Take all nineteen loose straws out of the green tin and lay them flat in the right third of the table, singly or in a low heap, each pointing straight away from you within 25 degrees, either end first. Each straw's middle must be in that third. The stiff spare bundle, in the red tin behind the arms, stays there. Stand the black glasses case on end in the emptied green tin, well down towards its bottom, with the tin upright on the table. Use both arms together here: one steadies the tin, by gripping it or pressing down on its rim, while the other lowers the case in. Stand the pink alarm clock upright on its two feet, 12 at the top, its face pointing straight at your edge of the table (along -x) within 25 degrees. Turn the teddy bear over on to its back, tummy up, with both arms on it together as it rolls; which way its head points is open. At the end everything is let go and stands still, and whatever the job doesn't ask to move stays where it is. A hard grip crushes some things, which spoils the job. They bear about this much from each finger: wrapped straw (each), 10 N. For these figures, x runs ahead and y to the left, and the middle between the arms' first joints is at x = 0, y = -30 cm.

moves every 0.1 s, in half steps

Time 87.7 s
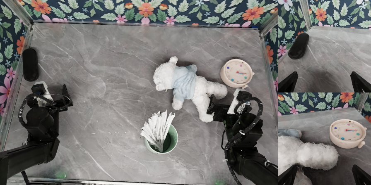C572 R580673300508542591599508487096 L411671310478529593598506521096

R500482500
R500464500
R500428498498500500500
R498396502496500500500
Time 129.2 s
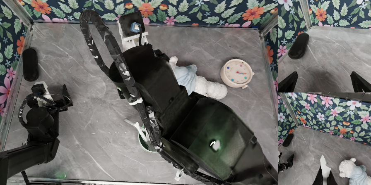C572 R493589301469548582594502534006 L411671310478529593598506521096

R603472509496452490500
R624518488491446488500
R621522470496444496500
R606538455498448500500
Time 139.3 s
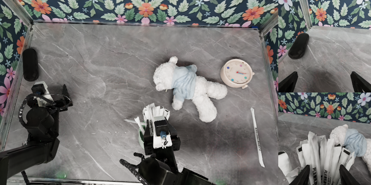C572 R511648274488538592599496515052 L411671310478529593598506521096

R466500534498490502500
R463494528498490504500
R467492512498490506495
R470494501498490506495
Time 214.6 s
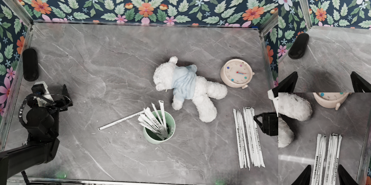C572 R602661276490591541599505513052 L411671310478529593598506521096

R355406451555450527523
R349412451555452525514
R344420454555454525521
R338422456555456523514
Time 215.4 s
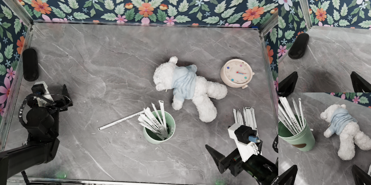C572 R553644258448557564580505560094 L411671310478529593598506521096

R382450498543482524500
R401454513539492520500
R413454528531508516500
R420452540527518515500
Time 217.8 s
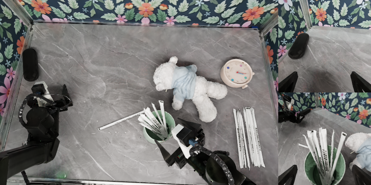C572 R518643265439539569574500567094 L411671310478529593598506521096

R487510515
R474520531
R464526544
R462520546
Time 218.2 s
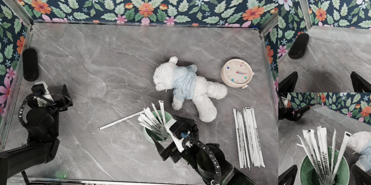C572 R514648269440543567575500567094 L411671310478529593598506521096

R462504542506500504500
R464488540508500506500
R462480540510500505500
R464486540508500504500
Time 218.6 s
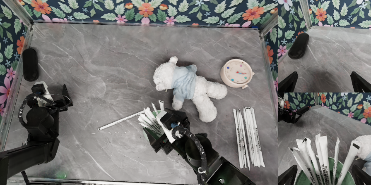C572 R509649275439541568575501567094 L411671310478529593598506521096

R466492540506500504500
R470496536
R474496533
R479496525
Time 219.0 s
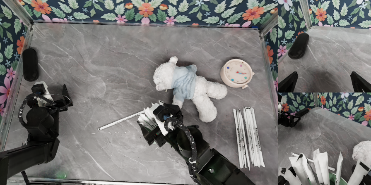C572 R505649280439540568575501566094 L411671310478529593598506521096

R485496519
R491498510
R494500506
R496502504502500498495
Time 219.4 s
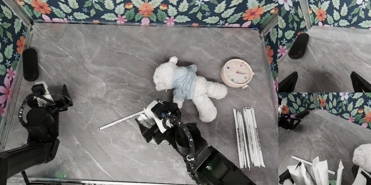C572 R503648281438539569575501566094 L411671310478529593598506521096

R498504502502500498495
R498504502502500498494
R498506502500500498494
R500504500500500498494
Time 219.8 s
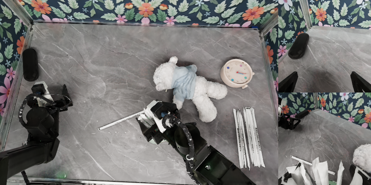C572 R503648282438539569575501567086 L411671310478529593598506521096

R502504500500500498494
R502500498500500498494
R502500498500500498494
R502500496500500500494
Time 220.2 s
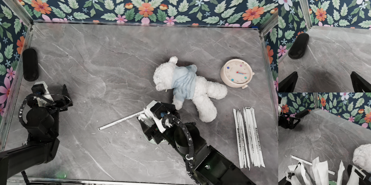C572 R503649282439539569574500567078 L411671310478529593598506521096

R504500498500500500494
R504500498500500500494
R504500498500500500494
R502500496500500500494
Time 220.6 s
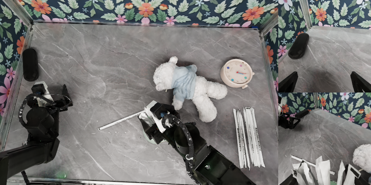C572 R503649282439539569574500567069 L411671310478529593598506521096

R502500496500500500494
R504500498500500500494
R504500498500500500494
R504500498500500500494
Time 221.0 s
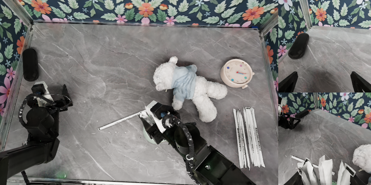C572 R503648282438538569574500567061 L411671310478529593598506521096

R502502496498500500494
R502506498498500498494
R502508498498500498494
R502508498498500498494
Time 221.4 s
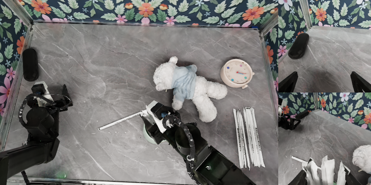C572 R503648281438538569574500567053 L411671310478529593598506521096

R502508498498500498494
R502508498498500498494
R502508498498500498494
R502506498498500498494
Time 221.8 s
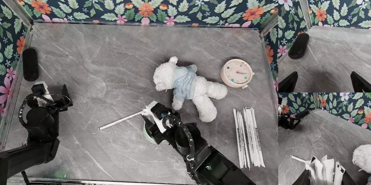C572 R503648281438539569574500567045 L411671310478529593598506521096

R502504498498500500494
R500502500500500500494
R500502500500500500494
R500498500500500500494
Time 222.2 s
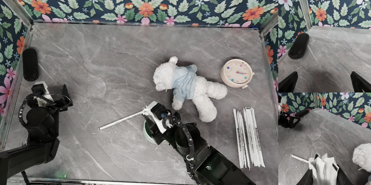C572 R504649281439539568574500567036 L411671310478529593598506521096

R500498500500500500494
R498498500500500500494
R498498500500500500494
R500498502500500502494
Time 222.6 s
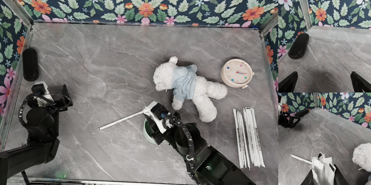C572 R504649281439540568574500567028 L411671310478529593598506521096

R500498502500500500494
R498498502500500500494
R498498500502500500494
R498498502502500500494
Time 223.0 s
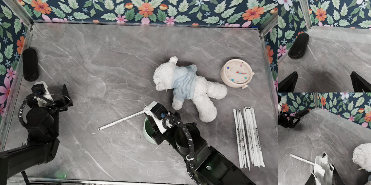C572 R504649281439540568574500567020 L411671310478529593598506521096

R500498502500500502494
R500498502500500502494
R498498500500500502494
R500498500502500500495
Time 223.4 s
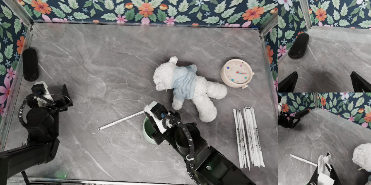C572 R504649281439539568574500567016 L411671310478529593598506521096

R500498500500500500494
R500498500500500500507
hold
hold
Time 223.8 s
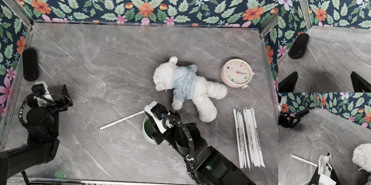C572 R504649281439539568574500567015 L411671310478529593598506521096

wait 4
R500498502
R500494502
R498492502
R498488502
R498484502
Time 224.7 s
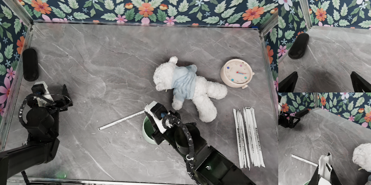C572 R504649281439540568574500567015 L411671310478529593598506521096

R498482502
R498482502
R496484502
R496486502
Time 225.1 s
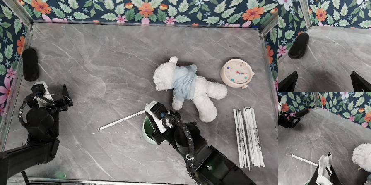C572 R504648281439541568574500567015 L411671310478529593598506521096

R498486504
R498486504
R498488504
R498488502
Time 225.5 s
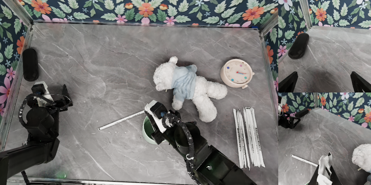C572 R503647281439540568574500567015 L411671310478529593598506521096

R498492502
R500494500
R500498500
hold
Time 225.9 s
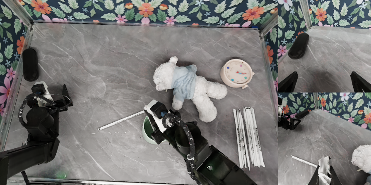C572 R503646281439539568574500567015 L411671310478529593598506521096

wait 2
R498492502
R498484502
R494456506
R494436506
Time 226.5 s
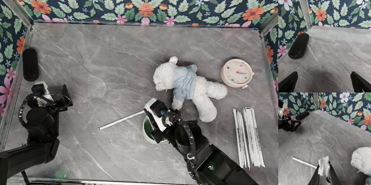C572 R502642282438539569574500567015 L411671310478529593598506521096

R492414508
R492410508
R494414506496500494500
R496422506492500492500
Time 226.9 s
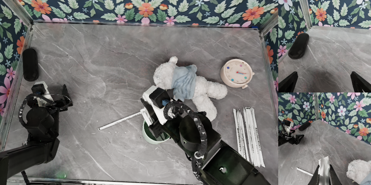C572 R500621285437533570574500567015 L411671310478529593598506521096

R496430506490500491500
R492436508488500491500
R491446512487500489500
R491452512485500487500
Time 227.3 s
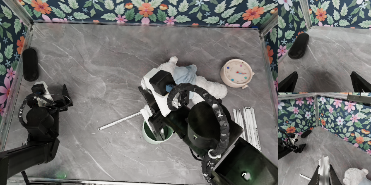C572 R499602286437531571574500567015 L411671310478529593598506521096

R491458512485500487500
R491462510487500487500
R494488508487500487500
R494510508487500487500
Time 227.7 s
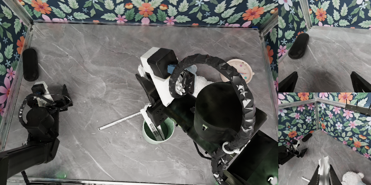C572 R498589287437532571575500567015 L411671310478529593598506521096

R496532506487500489500
R494538508487500489500
R494534508490500491500
R492530508492500492500
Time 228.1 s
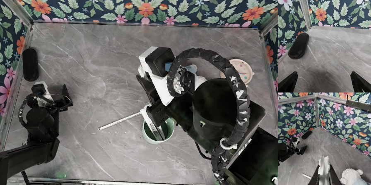C572 R498590287438536570575500567015 L411671310478529593598506521096

R492524508494500494500
R492524508496500496500
R494520508
R496514506
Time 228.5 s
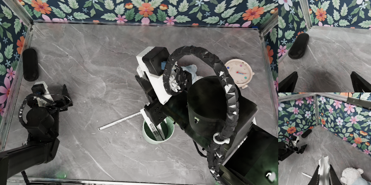C572 R497592288439538569575500567015 L411671310478529593598506521096

R498510504
R498508502
R498508500
R498506500
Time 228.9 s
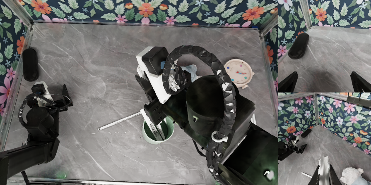C572 R497593288439539569575500567014 L411671310478529593598506521096

R498504500
R498500500500500500507
hold
hold
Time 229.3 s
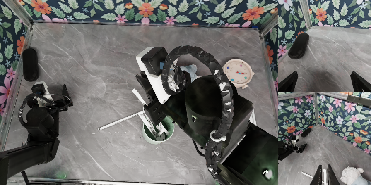C572 R497593288439539569575500567011 L411671310478529593598506521096

hold
hold
hold
hold
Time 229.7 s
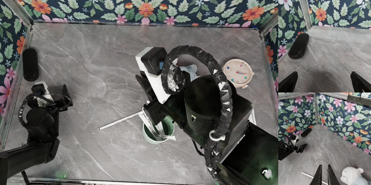C572 R497593288439539569575500567011 L411671310478529593598506521096

hold
hold
R515514485
R529532473
R557554439500498500500
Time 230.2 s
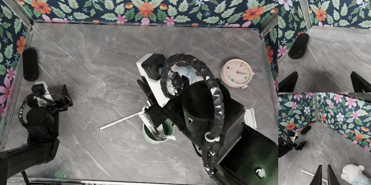C572 R499600286440543568575499567011 L411671310478529593598506521096

R580550412504494504500
R595536393508492508514
R599528389508492510500
R595530391508492508505
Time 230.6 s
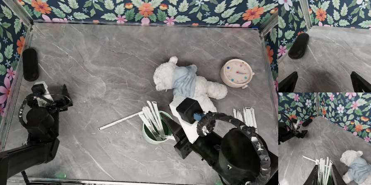C572 R514609270438541567573500568024 L411671310478529593598506521096

R593544391504490504500
R589566393500490500505
R587586394496488496507
R564620415494486494510
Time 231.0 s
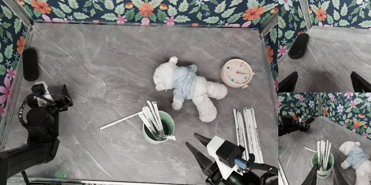C572 R530617254435535567572500570029 L411671310478529593598506521096

R543644436494484494506
R503650474492484492500
R476632499494484496500
R463574512502486500500
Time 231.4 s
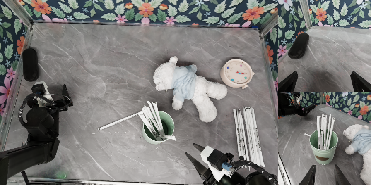C572 R533643251434543562569501572033 L411671310478529593598506521096

R463528518508490506500
R473490515512494507500
R485482511510498507500
R494486504508500504500
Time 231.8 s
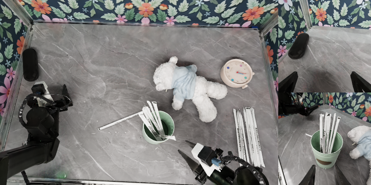C572 R529644253431539561566501575033 L411671310478529593598506521096

R498492500
hold
hold
hold
